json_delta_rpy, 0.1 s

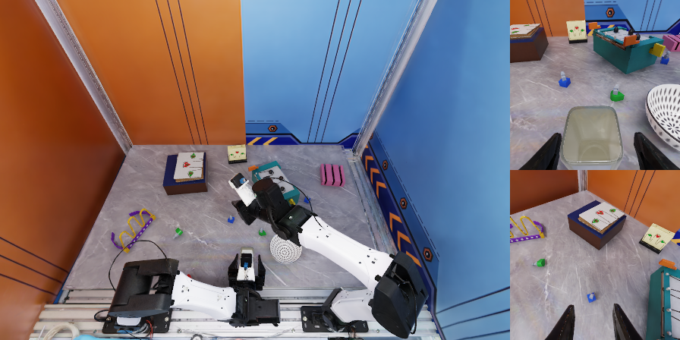R 297 -9 231, 61 61 -51, 74 -67 8, 35. L 161 -37 84, 96 -5 -26, -6 -100 -1, 68. Camera -134 -58 879, 65 0 -76, 0 -100 0

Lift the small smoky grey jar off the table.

{"right": {"grip": 0.39}, "left": {"position": {"x": 2.0, "y": 0.4, "z": -0.6}, "rotation": {"roll": 0.1, "pitch": 0.1, "yaw": 0.1}, "grip": 0.74}}
